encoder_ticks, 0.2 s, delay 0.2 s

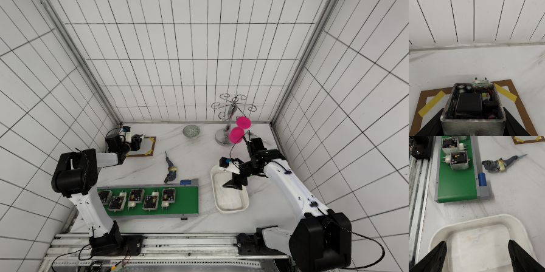R joints 8 77 60 -61 -44 -72, 234 -157 178, 5 70 -71, 100 -9 -2, 77. L joints 11 119 61 30 15 8, 534 366 72, 88 -9 -46, -10 -99 0, 59. Camera -54 -65 800, 65 0 -76, 0 -100 0
2134,2924,2726,1351,1551,1228,77,2176,3403,2739,2388,2214,2137,59

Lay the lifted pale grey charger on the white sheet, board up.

2134,2924,2726,1351,1551,1228,78,2194,3399,2666,2453,2234,2148,55
